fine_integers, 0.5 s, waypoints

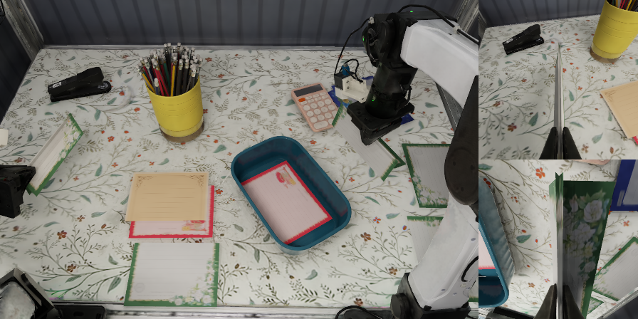R 333 -275 123, 0 -1 -100, 50 -87 1, 6. L 234 359 143, 83 -23 -50, -26 -97 1, 4. Camera -129 -41 704, 57 3 -82, 2 -100 -2
33271,-27452,12323,30272,8075,-47,558,23423,35864,14293,25910,-3351,14851,368

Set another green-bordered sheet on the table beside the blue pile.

33579,-27740,4774,30290,8510,-294,0,23397,35864,14265,25916,-3338,14827,0
